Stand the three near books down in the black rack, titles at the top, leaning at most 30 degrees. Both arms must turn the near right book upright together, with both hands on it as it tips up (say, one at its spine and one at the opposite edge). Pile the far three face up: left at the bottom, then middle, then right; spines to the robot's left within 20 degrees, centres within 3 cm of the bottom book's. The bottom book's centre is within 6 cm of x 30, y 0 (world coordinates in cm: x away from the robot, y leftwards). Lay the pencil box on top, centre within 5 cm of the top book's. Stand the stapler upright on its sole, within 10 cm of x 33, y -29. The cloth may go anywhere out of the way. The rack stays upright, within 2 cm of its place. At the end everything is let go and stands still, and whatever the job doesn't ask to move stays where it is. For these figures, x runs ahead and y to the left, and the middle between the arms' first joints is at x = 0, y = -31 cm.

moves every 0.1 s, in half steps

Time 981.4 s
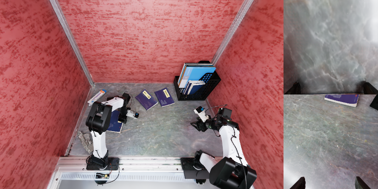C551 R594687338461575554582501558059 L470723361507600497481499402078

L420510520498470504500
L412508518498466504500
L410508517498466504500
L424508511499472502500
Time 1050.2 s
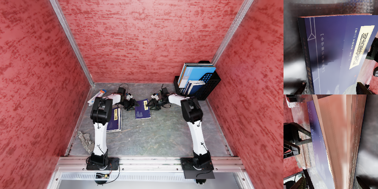C551 R517717385416553492553585503059 L493717385574567506566426507059

R477510492 L530510483499508502500
R477510492 L530510483499508502500
R477510492 L531510481499508502500
R478510490 L531510481499508502500
R478510490502496496500 L528510482499508502500
R478510490 L528510482499508502500
R477510492502496496500 L528510482500508500500
R477510492502496496500 L528510482500508500500
R477510492502496496500 L528510482500508500500
R477510492502496496500 L528510482500508500500
R477510492502496496500 L528510482500508500500
R473502487503494499500 L532504484499508497500
R467496486504492502500 L535498488500510496500
R468486487504492502500 L535488488501510494500
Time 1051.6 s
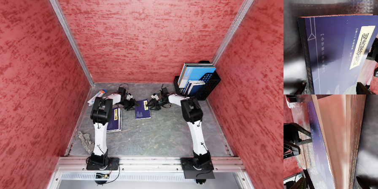C551 R517717385416553492553585503059 L493717385573568506567426507059

R468474487504492502500 L534478489503510495500
R468464483502492501500 L536468484499510493500
R466454477499490502500 L539456479498512490500
R467446480501490503500 L536448480498512490500
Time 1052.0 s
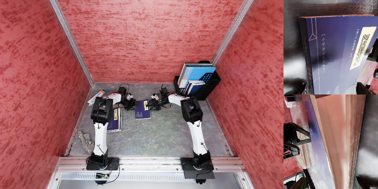C551 R517717384417554491555584501059 L494717385572569504569428509059

R467438485503492504500 L535442481501510489500
R468430489508492506500 L535436486503510488500
R466420493509492509500 L534430489506510487500
R467412495511492510500 L533422491508510488500
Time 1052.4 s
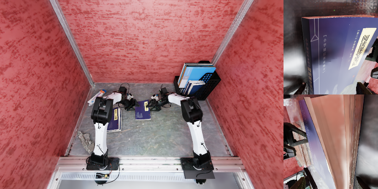C551 R517716382418556488557582497059 L494716383571570501569429511059

R464404501513492510500 L531416495510510487500
R461396504516494512500 L526412492511510485500
R456394504518494513500 L522410491513510486500
R448392502518494513500 L514410484513512486500
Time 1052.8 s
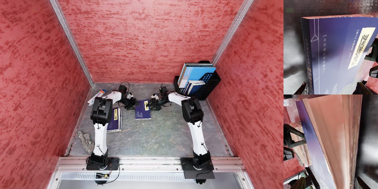C551 R517713381419558488558581496059 L494712383571570501570429511059

R441392503519494516500 L507410481511512485500
R432390503521496517500 L499412475510512485500
R427386505523496517500 L494414471510512485500
R421384507525498516500 L488414465510514485500
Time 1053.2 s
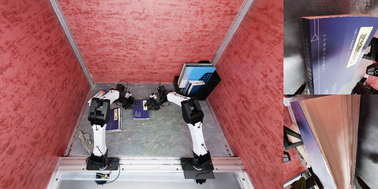C551 R513709380420559488560580494059 L490707381571571501570429509059

R418384505525498516500 L484416459508514484500
R415382506526498519500 L482420454506514483500
R414380508528498520500 L482422454504512482500
R416384509530496521500 L482432454504510482500
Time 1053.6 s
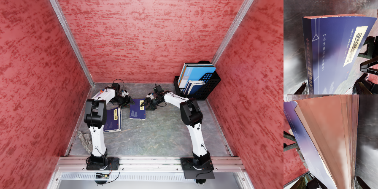C551 R505707377421560489561579493059 L483701379571571502571429505059

R417388507530496521500 L482444454504510482500
R418392505529494523500 L481454451502508481500
R417394503529494523500 L479460450500506482500
R417394503529494523500 L479462450500506482500
